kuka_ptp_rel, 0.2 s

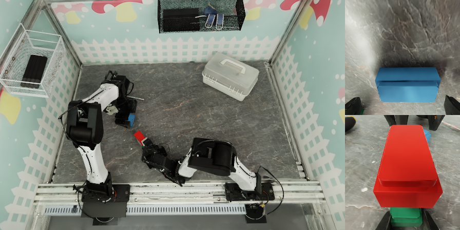R joints 76 126 49 52 34 15, 203 141 13, 72 60 -36, 64 -77 1, 31. L joints -9 113 81 -59 9 -86, 347 227 38, -5 -14 -99, 98 -22 -1, 89. Camera -165 4 948, 50 1 -86, -1 -100 -2

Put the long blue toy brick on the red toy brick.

R: GRIP(0.0)
L: PTP_REL {A1 -0.01, A2 0.54, A3 -0.67, A4 1.07, A5 0.05, A6 -0.12}
L: GRIP(89.7)
